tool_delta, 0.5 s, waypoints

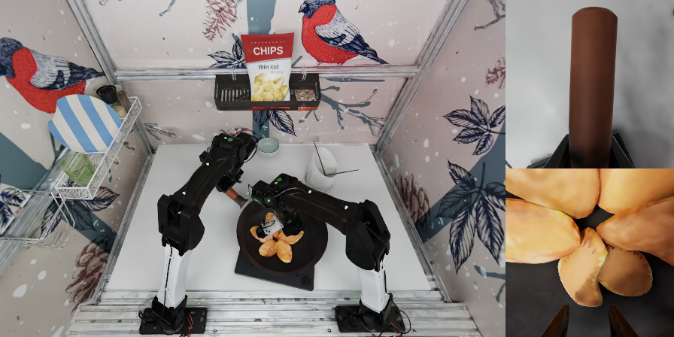R 135 774 379, 33 94 5, -31 6 95, 36. L -115 701 509, -29 94 19, 59 2 81, 31. Camera 884, -1 77 64, 100 1 0

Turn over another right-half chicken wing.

R497499513504501480499 L499500500500501500493
